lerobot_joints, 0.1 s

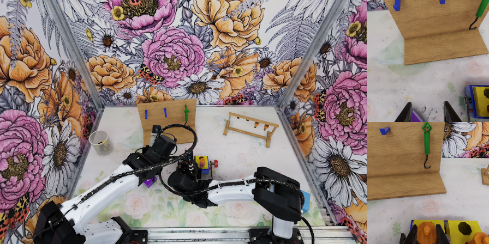R joints 69 109 58 12 64 35, 290 38 131, 97 0 -26, 1 -100 1, 20. L joints -40 69 54 -35 -33 -27, 298 169 199, 76 7 -65, 2 -100 -9, 34. Camera -134 67 880, 65 -1 -76, -1 -100 0
{"right_j1.pos": 69.0, "right_j2.pos": 108.6, "right_j3.pos": 57.8, "right_j4.pos": 12.2, "right_j5.pos": 64.0, "right_j6.pos": 35.1, "right_grip.pos": 22, "left_j1.pos": -40.0, "left_j2.pos": 69.3, "left_j3.pos": 54.3, "left_j4.pos": -35.0, "left_j5.pos": -32.9, "left_j6.pos": -26.7, "left_grip.pos": 37}

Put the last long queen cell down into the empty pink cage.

{"right_j1.pos": 68.9, "right_j2.pos": 110.4, "right_j3.pos": 56.6, "right_j4.pos": 15.4, "right_j5.pos": 63.9, "right_j6.pos": 35.9, "right_grip.pos": 10, "left_j1.pos": -40.0, "left_j2.pos": 69.3, "left_j3.pos": 54.3, "left_j4.pos": -35.0, "left_j5.pos": -32.9, "left_j6.pos": -26.7, "left_grip.pos": 36}
